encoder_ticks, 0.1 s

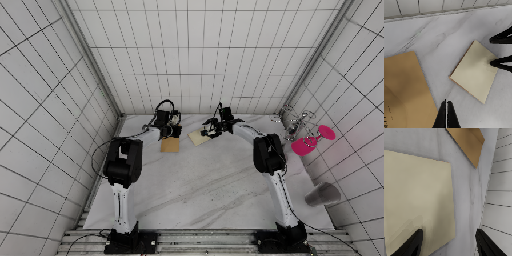R joints 18 147 119 -20 -30 -95, 573 -30 47, 39 65 -66, 67 30 69, 64. L joints -12 123 88 -12 19 -1, 530 131 83, 54 -47 -70, -42 -87 26, 0. Camera -51 59 800, 65 0 -76, -1 -100 0
2250,3716,3398,1817,1712,967,64,1908,3451,3044,1912,2262,2042,0

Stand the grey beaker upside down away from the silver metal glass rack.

2251,3698,3395,1818,1719,970,65,1908,3451,3044,1912,2262,2042,0
